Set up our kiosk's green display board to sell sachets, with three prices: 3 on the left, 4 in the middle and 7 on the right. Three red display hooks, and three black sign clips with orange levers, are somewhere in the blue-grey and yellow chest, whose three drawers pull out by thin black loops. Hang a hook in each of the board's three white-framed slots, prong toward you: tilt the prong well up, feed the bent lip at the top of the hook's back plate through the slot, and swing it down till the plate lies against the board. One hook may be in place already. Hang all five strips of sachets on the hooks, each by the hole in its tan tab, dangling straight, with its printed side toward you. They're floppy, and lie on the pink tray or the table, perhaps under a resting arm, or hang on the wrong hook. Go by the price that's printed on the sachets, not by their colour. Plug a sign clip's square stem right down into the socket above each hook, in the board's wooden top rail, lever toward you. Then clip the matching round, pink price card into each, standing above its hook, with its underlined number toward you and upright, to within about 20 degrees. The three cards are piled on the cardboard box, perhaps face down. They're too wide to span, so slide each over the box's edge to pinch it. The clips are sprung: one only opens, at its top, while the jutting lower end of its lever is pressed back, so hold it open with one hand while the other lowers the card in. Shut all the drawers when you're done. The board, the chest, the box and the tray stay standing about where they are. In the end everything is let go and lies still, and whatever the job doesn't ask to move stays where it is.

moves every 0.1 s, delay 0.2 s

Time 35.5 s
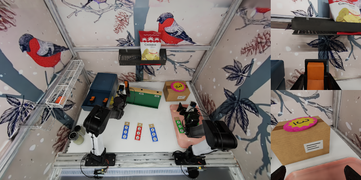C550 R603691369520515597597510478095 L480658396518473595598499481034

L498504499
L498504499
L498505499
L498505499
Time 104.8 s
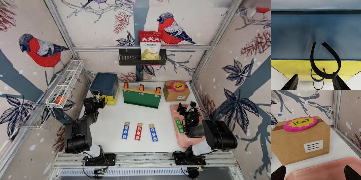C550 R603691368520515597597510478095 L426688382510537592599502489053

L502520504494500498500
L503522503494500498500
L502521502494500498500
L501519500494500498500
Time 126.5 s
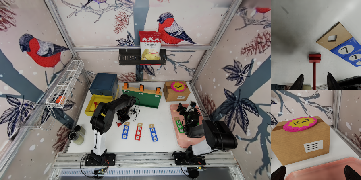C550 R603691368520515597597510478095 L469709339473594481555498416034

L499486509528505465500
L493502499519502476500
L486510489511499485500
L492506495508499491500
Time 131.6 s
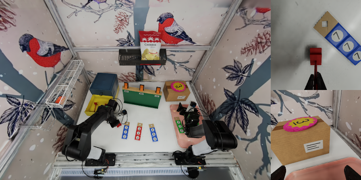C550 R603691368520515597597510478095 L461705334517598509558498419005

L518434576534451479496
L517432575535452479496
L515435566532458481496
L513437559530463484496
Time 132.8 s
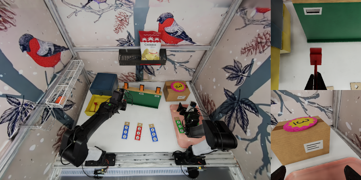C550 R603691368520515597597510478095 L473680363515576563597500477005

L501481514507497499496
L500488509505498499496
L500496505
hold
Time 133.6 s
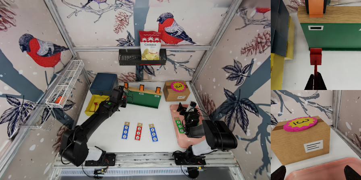C550 R603691368520515597597510478095 L474674367515570570598500480005

L500503498
L500503498
L500502498
L500503498
L500502498
L500502498
L500502499
L499502499
L499502499
L499502499
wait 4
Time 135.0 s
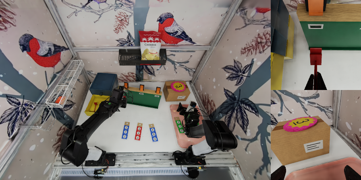C550 R603691368520515597597510478095 L474674367514571569598500480005

L498507498490501503496
L496513496481502506496
L499508506480502506496
L500500515483501505496
L501494519490501503496
L503491522495501501496
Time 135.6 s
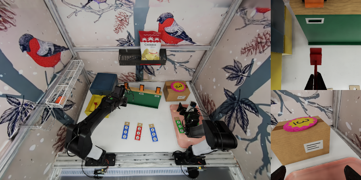C550 R603691368520515597597510478095 L474677370512581557598501479005

L502493519
L502493519500501500496
L502495517
L501496516
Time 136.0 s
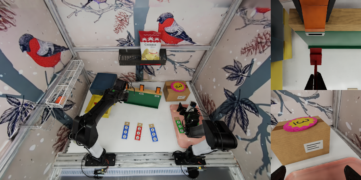C550 R603691368520515597597510478095 L476675376511583554598500480005

L500496512
L500496508
L499496505
L499495504
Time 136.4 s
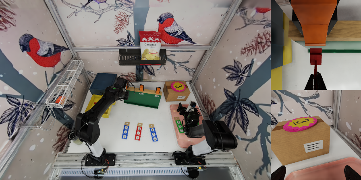C550 R603691368520515597597510478095 L476675379511583554598500480005

L499496504
L499496504
L499497504
L499498502
hold
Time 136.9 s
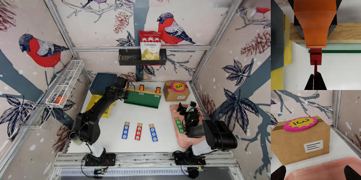C550 R603691368520515597597510478095 L476674380511583555598500479005

hold
hold
hold
hold
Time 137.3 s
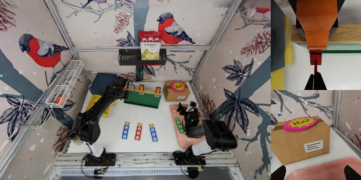C550 R603691368520515597597510478095 L476674380511583555598501479005

L501500502
L501500502
L501500503
L501500503
L501499503
L501498503
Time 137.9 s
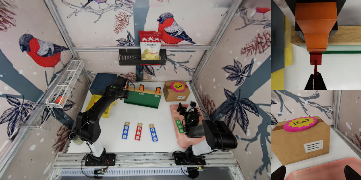C550 R603691368520515597597510478095 L476674381511583555598501479005

L501496502
L500495501
L500495501
L500495501
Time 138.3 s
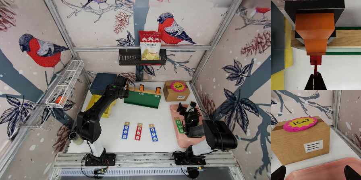C550 R603691368520515597597510478095 L477673382511583555598501479005

L501496503
L501497505
L501497506
L501498507
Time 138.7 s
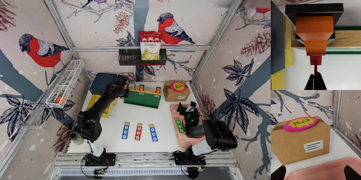C550 R603691368520515597597510478095 L477673382511584553598501479005

L501498505
L501499503
L501499502
L501499502
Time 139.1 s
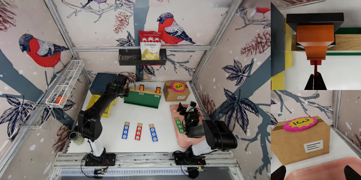C550 R603691368520515597597510478095 L477672383511584554598500479005

L501499502
L501499502
L501499502
L501499502
L501499502
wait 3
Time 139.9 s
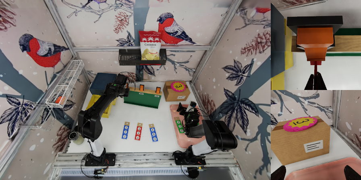C550 R603691368520515597597510478095 L477672384511583554598500479005

L502502500504500499496
L503502500507500499496
L503505499509500498496
L501505498510500498496
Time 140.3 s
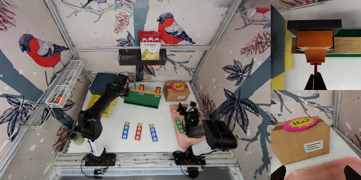C550 R603691368520515597597510478095 L477672384512582556598500479005

L500507497511499499496
L500507496511499499496
L499505492511499499496
L498506491510500499496
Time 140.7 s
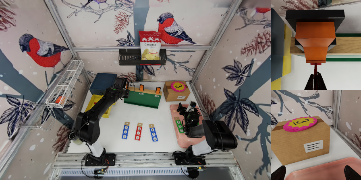C550 R603691368520515597597510478095 L477675385514575565598500479005

L498508491512500498496
L498509490515500498496
L498510491518500498496
L498511491519499497496
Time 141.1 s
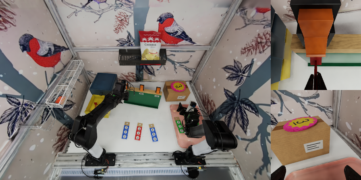C550 R603691368520515597597510478095 L477676384516566573598499479005

L499511492521499497496
L499512493522499497496
L499511494523499497496
L499511495524500496496
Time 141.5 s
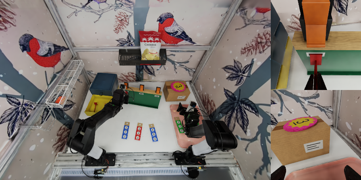C550 R603691368520515597597510478095 L477678383518547586598500479005

L500510498524500496496
L500509500523500496496
L500505498516499498496
L500503498509500499496
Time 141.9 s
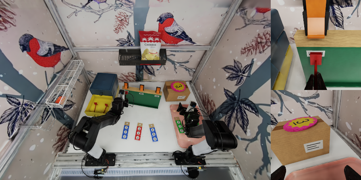C550 R603691368520515597597510478095 L477681383520524595598500479005

L500501497503500500496
L500501497
L501501497
L501501497
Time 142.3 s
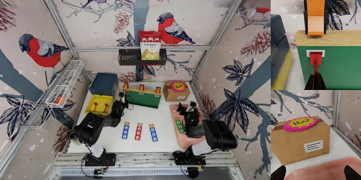C550 R603691368520515597597510478095 L477682383520514597598500480005

L500501497
L500501497
L500501497
L500501498
L500501498
hold
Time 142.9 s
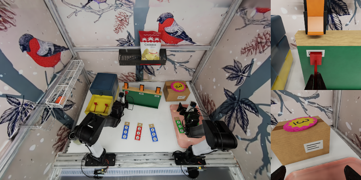C550 R603691368520515597597510478095 L477682383520513597598501479005

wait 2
L500501499500500500530
L500501499500500500530
L500501499500500500522
hold
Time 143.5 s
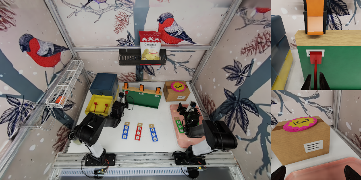C550 R603691368520515597597510478095 L477682382520513597598501479033

hold
hold
L496508486496500502500
L492513472492499504500
L487520458485502509500
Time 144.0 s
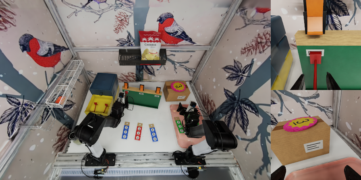C550 R603691368520515597597510478095 L477683382520513597598501479033

L485518453481505511500
L478515459478507514500
L475521464473510516500
L470522469470510517500
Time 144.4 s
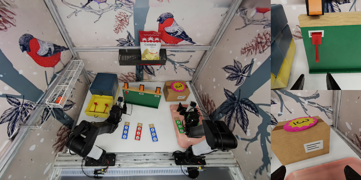C550 R603691368520515597597510478095 L473685369521527594597506477033

L470519471469511517500
L474508471470514513505
L474502468470516510505
L472498468468517504500
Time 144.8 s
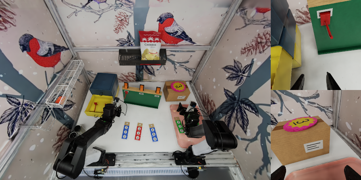C550 R603691368520515597597510478095 L462687363520548585594514470034

L472495467467518498500
L464487481471514494500
L459484493475510492500
L464494510486505494500
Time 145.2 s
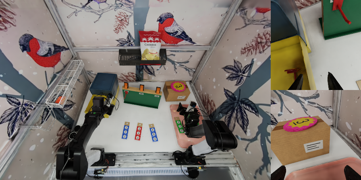C550 R603691368520515597597510478095 L449682361522568570591511460038

L473503522496500497500
L494519513497501497500
L505525508496501496500
L507515503498501497500
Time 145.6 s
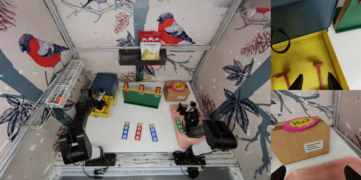C550 R603691368520515597597510478095 L434681366523577560591504460038

L507509500498501497500
L505501500500501497500
L503499500
L503500498499500497500
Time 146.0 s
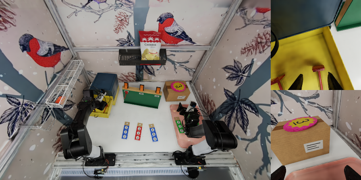C550 R603691368520515597597510478095 L435687368524578558591502459038

L504501497498500497500
L504501497498500497500
L503501497498500497500
L503501497498500497500
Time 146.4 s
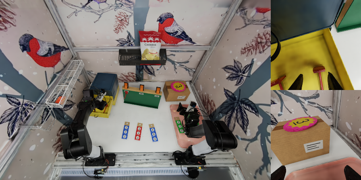C550 R603691368520515597597510478095 L435686368525577559591503458038

L502501497
L501501498
hold
hold
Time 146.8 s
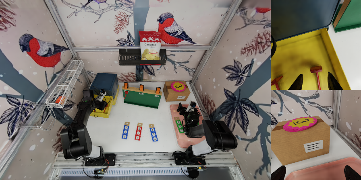C550 R603691368520515597597510478095 L436686367527577558591500458038

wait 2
L499498501
L500499502
L500498501
L500498502
L499498502
L499498502
L499498502
L499498501
L499498502
L499498502
L498500504503499501500
L496503506505499502500
L497510509505499502500
L500516508504499501500
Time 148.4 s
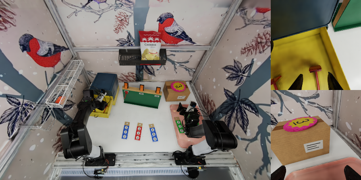C550 R603691368520515597597510478095 L436687368527577558591499458038

L501518505
L500517502500499501500
L501514500
L501515499498500501500
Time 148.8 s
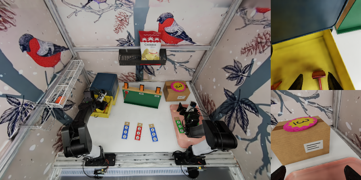C550 R603691368520515597597510478095 L436689370527575560591501459038

L501517497
L501518496497500501500
L501517495497500501500
L501514495
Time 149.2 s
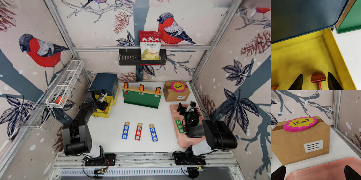C550 R603691368520515597597510478095 L436692371527575560591501458038

L500512496
L500510496
L500510496
L500510496
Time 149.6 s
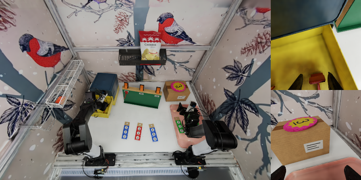C550 R603691368520515597597510478095 L437693370527576559591500458038

L500510495
L500508496
L499504498
hold
hold
